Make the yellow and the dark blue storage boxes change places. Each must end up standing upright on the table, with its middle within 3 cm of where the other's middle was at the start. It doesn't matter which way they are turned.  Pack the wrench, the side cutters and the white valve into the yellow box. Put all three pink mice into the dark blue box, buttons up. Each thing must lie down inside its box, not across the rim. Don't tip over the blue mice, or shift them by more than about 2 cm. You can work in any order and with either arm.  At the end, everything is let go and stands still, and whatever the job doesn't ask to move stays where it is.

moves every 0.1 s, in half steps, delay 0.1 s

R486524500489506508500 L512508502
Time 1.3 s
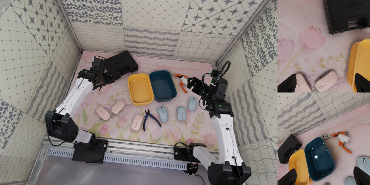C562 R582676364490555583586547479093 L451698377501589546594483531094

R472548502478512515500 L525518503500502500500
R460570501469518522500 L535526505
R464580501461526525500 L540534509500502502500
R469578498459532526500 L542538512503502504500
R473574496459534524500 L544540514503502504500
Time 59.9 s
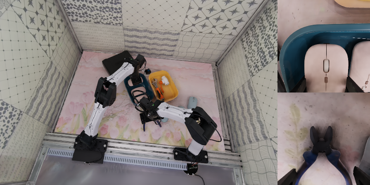C562 R523743331500599511597498524093 L500736400506599515535512407056

R493516507 L492544499
R495508507 L490544499
R495502507 L489536495
R495502507 L489524495
R495500507 L489516495
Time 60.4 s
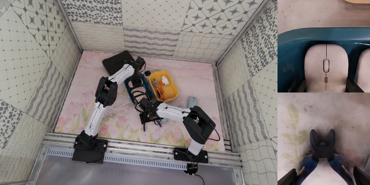C562 R523745332499599511597498524093 L500742401507599515535511407056

R495500507 L487512496
R497500504 L487514494
R497500504 L487510494
R496500503500498502460 L491506495498498502514
R498500500500500502460 L496504497498498502508
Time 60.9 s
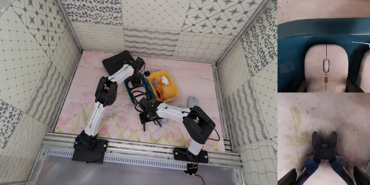C562 R522745332498599512597499525084 L499743400507599514536510407056

R500500500498500500460 L496504497498498502507
R500500500498500500460
R502500500500500500460
R502500500500500500460
R502500500500500500460
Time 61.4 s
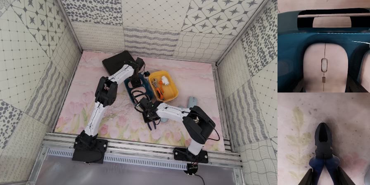C562 R522745332497599512597500525042 L499744400507599513536510407064

R502500500500500500460
R502466500 L498478500
R502432500 L500458502
R502404500 L501444504
R493378507 L503440504504500499500
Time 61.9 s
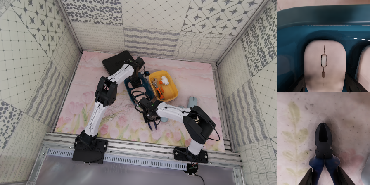C562 R523743331500600509597497526042 L499741400506599513537510407064

R491368507507500507490 L500446498
R496398503505500505490 L497460494
R508392511 L499442496504502497500
R517378522500496500490 L500424498506502497500
R525384549502492502490 L500410500509502495509
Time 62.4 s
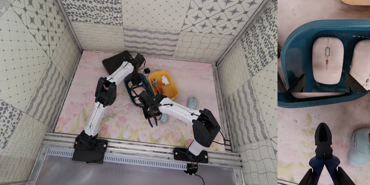C562 R522726333499599510597498526042 L498734400506599513537510408064

R531408564503490504490 L498406500511502492509
R541444563500488500490 L493412495511502494506
R529470536496488497490 L495422495511502494500
R520482544498486500490 L494414497513502492509
R517486554500484502490 L490410499513502492509
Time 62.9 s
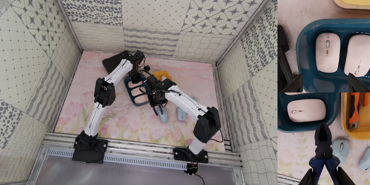C562 R529713347499599511596498527042 L498726399506599514537511408074

R522486574503484504490 L486406498513502492505
R517484564504488503490 L490418499513502492500
R515488563505486505490 L481424493509502495509
R515490565505484505490 L472430486506504497509
R518494576505484505490 L463432481502504500505
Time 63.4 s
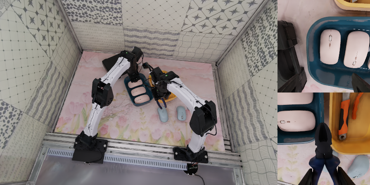C562 R535715358499600509594498533042 L495718399508598517539512409086

R515492563507488505490 L470440484
R515494563506488503490 L467448480502506498505
R513496565507486505490 L465450477504506497500
R512496577507486505490 L462454473502506498500
R513496565507490505490 L469456480504506497500
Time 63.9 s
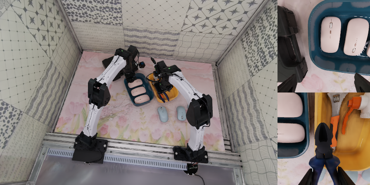C562 R540718371498600508592499538042 L487714396505599513539510408092

R511500553507490505490 L476462485505506495500
R503500540505490505490 L479472483503506496500
R499500538507490505490 L481474482503506496500
R495498539507492505490 L487470490505506495500
R498494533507494505490 L491468493507506493500
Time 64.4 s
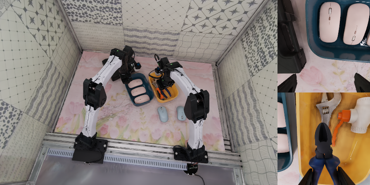C562 R544723379498600507591499542042 L481713393503599511539509408092

R496490533509496507490 L495470495507506493500
R496488529507496507490 L495470493507506493500
R494488529507498507490 L497470494507506493500
R492490529509498505490 L497470494507506493500
R493490525507498505490 L497470494507506493500
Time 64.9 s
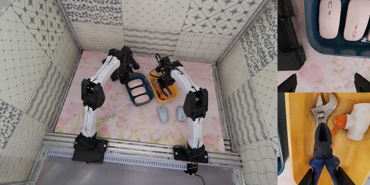C562 R546725383497600507590499544042 L479713392503599510539508408092

R493486521507498505490 L499470494507506493500
R491482519509498505490 L501470496509506493500
R490480515509498505490 L506468497509506493500
R490478513507498505490 L506468499509506493500
R490478513507500505490 L506468499509504493500
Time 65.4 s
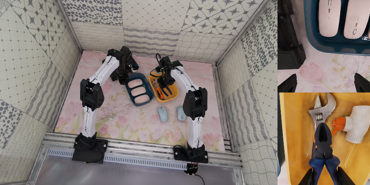C562 R546726384497600507589499545042 L477713391502599510538508408092

R490480513507500505490 L506468499509504493500
R491484509507500505490 L506474499507504493500
R493490505 L506484499503504496500
R494492503 L504498499
R496492501 L502506500
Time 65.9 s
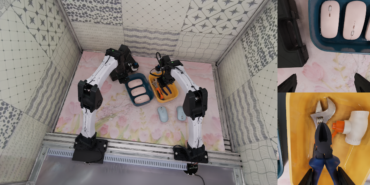C562 R545725385496600509589500545042 L478708391506599514537511408092

R498492500 L502506500
R498492500 L500506500
R498492500 L500506500
R500492500 L500506500
R500492500 L500506500
R500494500 L500506500
R500494500 L500506500
R500494500 L500506500
R502494500 L500504500
R502494500 L500504500
R502494500 L500504500
R500498498 L500504500
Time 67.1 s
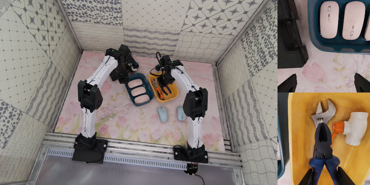C562 R545724386495599510589500545042 L478708391506599514536511407092

L500504500
hold
hold
hold
hold
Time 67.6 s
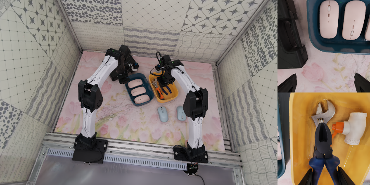C562 R545724386495599510589500545042 L478709391506599513536510407092

hold
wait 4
R500530500500494500490
R500560502500488500490
R500562502498488500490
R497562508500486500490
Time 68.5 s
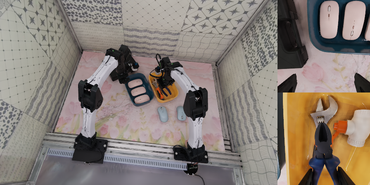C562 R546729384495600509589500546042 L478709391506599513536510407092

R496562515504486501490
R498566512502490500490
R499566506498492500490
R499546508
R499540508
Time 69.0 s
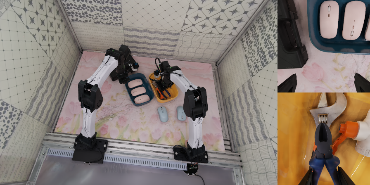C562 R545736385494599511586499551042 L478709391506599513536510407092

R503538504
R504536499494498499490
R504538497494498497490
R503538496492498497490
R503534496492498497525
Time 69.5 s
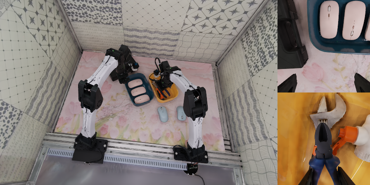C562 R545737386494599512586499552042 L478709391506599513536510407092

R504524497494498499525
R502508500498500500522
hold
hold
hold
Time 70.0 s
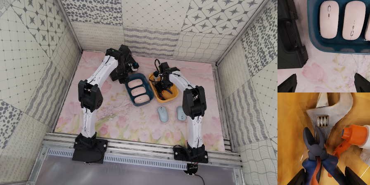C562 R545741385494599509585500552065 L478709391506599513536510407092

R504470497
R507438495
R520400487502500500509
R537374477502500500509
R559362456502500500520
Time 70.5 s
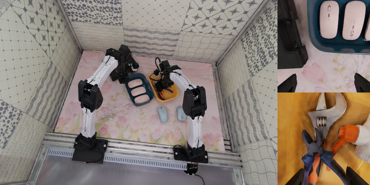C562 R546735386494599509585500552071 L478709391506599513536510407092

R569356444502500500516
R579370431502498500512
R584388422
R558430434
R530464452494496499500
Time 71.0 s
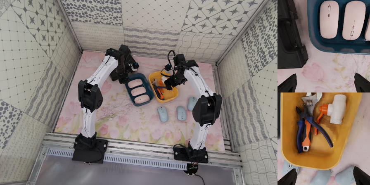C562 R561712378494599512587499550092 L478709391506599513536510407092

R504490471494494501500
R495498478496494501500
R495496480
R496494482
R496488488
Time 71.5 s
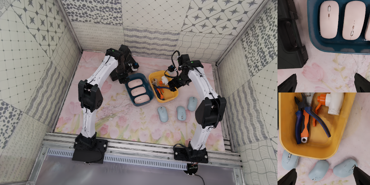C562 R564711375494599510586500551092 L478709391506599513536510407092

R495486493
R495486495
R496492497
hold
R500504500
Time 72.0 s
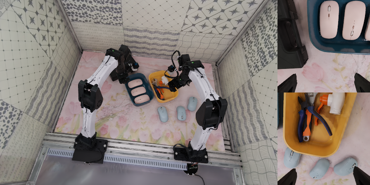C562 R564709373494599511585500552092 L478709391506599513536510407092

R500504500
R500504500
R500504502
hold
hold
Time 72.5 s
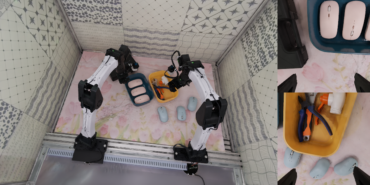C562 R564709373494599510585500552092 L478709391506599513536510407092

hold
hold
hold
hold
hold
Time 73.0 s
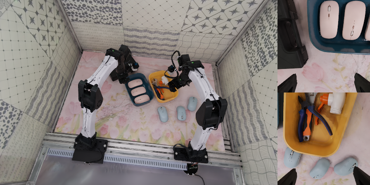C562 R564709373494599510585500552092 L478709391506599513536510407092

hold
hold
hold
hold
hold
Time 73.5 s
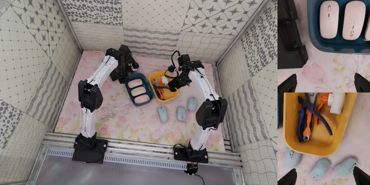C562 R564709373494599510585500552092 L478709391506599513536510407092

done
